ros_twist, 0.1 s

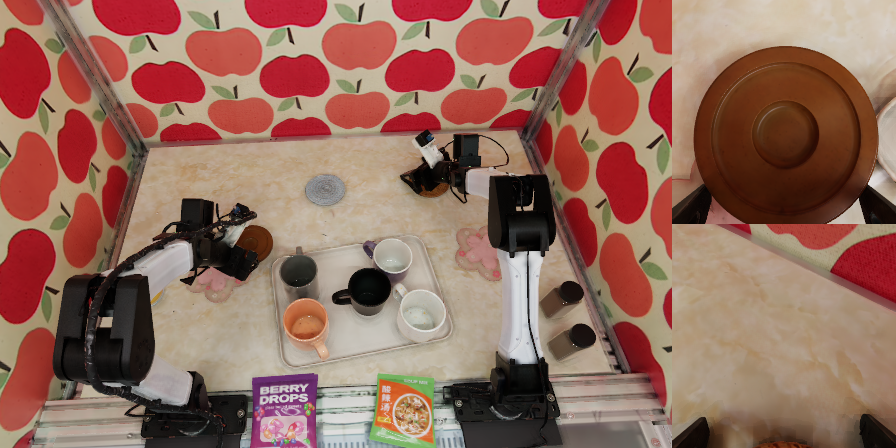R 605 -217 13, 62 54 -56, 65 -76 -1, 92. L 335 239 47, 40 -27 -87, -52 -85 3, 92. Camera -135 20 890, 54 -1 -84, -4 -100 -2

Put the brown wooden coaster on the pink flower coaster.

right_twist: {linear: {x: -0.002, y: -0.086, z: 0.004}, angular: {x: 0.00, y: -0.03, z: 0.13}}
right_gripper: {position: 0.092}
left_twist: {linear: {x: -0.064, y: 0.066, z: -0.016}, angular: {x: -0.01, y: 0.03, z: 0.39}}
left_gripper: {position: 0.088}
